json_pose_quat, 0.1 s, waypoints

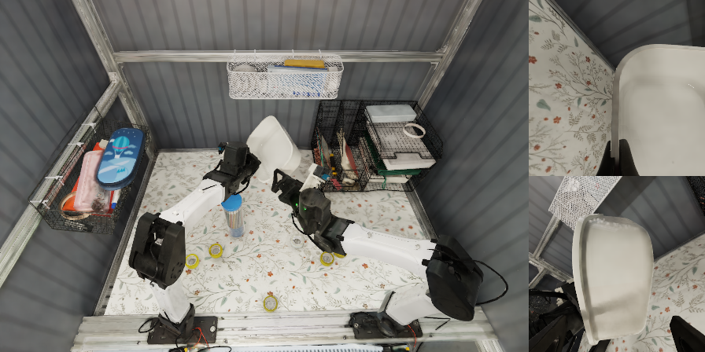R 362 -19 270, 96 27 -11, 11 -70 -71, 90. L 488 87 213, 79 -34 -51, 25 -58 78, 3. Camera -133 62 889, 63 -1 -77, -2 -100 0
{"right": {"position": [0.362, -0.019, 0.270], "rotation": [0.339, -0.721, 0.193, -0.573], "gripper": 0.090}, "left": {"position": [0.488, 0.087, 0.213], "rotation": [0.344, 0.812, 0.306, 0.359], "gripper": 0.003}}

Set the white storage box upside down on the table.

{"right": {"position": [0.371, -0.013, 0.271], "rotation": [0.341, -0.720, 0.187, -0.575]}, "left": {"rotation": [0.340, 0.815, 0.306, 0.356], "gripper": 0.000}}
